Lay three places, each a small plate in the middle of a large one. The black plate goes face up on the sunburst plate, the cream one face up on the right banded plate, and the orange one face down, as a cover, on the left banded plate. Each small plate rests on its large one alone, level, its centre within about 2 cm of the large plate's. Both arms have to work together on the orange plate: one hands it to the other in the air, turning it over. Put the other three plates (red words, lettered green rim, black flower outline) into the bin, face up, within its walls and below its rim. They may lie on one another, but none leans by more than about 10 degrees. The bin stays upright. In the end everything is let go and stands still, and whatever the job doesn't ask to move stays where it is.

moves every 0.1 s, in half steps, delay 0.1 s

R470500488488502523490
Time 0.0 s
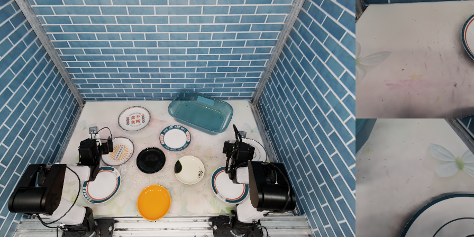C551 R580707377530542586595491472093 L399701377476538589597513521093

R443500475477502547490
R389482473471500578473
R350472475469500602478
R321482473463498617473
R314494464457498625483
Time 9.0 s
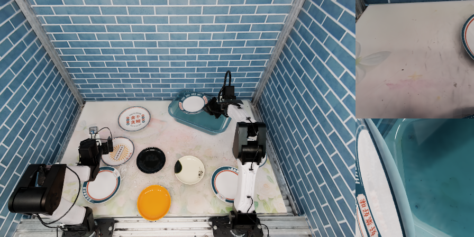C551 R537696427444565552555576465005 L399701377476538589597513521093

R503492499
R503492499
R503492499
R503492499
R501492498
R500494500
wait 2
R499506497
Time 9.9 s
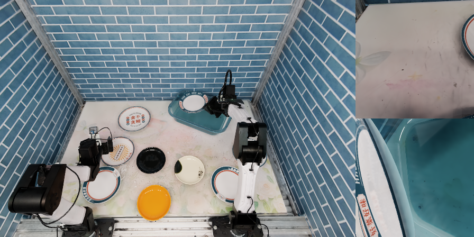C551 R537694427444564553555576466005 L399701377476538589597513521093

R499506497
R499506497
R499506497
R499506497
R501506498
R499506497
R499536497494500499497
R498568499491500500497
R497600496485500499497
R498634495479500500497
R498646495475500500497
R500644491473500499497
R499610490480500498497
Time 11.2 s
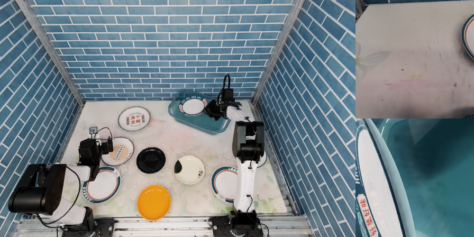C551 R537707427444568548554574460005 L399701377476538589597513521093

R499574493489500499497
R500552496493500501533
R501550494493500501533
R500552491491500500522
R500554488489500499500
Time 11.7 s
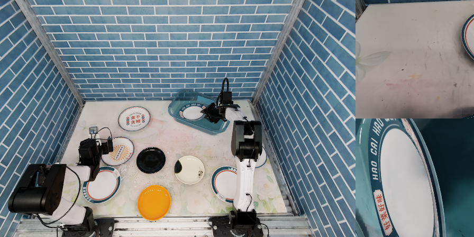C551 R537709428444568548555574460036 L399701377476538589597513521093

R498554487488500500500
R501554487488500500500
R501550487488500500500
R500536488491500500500
R498514495
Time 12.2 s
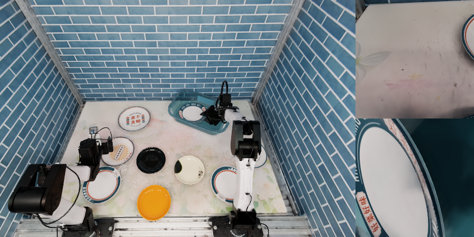C551 R537716426444570545555571456036 L399701377476538589597513521093

hold
R501492503
R501494503
R501494503
R499494502
R499494502
R501494503
R501494503
R501494503
R501494503
R508478489498498499500
R518462476494498499500
R516418475
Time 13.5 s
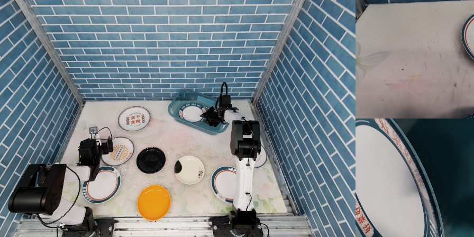C551 R537717425444571543555571455036 L399701377476538589597513521093

R518372480498500499500
R527328480510510499500
R536310472518518496500
R563350432518534496500
R584404400515548494500
